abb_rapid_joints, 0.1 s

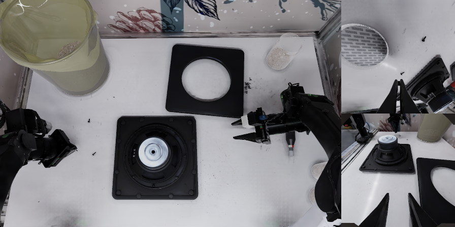R joints -6 118 77 -67 -60 -109, 335 -194 98, -5 88 -48, 100 6 0, 41. L joints 17 92 55 -49 21 -26, 285 328 63, 17 -30 -94, 63 -70 34, 7. Camera 147 2 848, 31 1 -95, 0 -100 -1
T_ROB_R: MoveAbsJ [-5.7,117.8,77.4,-67.2,-59.8,-109.2], vmax, fine, tool0;
T_ROB_R: g_MoveTo 40.7;
T_ROB_L: MoveAbsJ [16.9,92.1,55.1,-48.5,21.0,-25.7], vmax, fine, tool0;
T_ROB_L: g_MoveTo 6.9;

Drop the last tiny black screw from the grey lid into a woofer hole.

T_ROB_R: g_MoveTo 40.4;
T_ROB_L: MoveAbsJ [15.0,85.2,50.0,-41.1,25.6,-15.3], vmax, fine, tool0;
T_ROB_L: g_MoveTo 0.0;
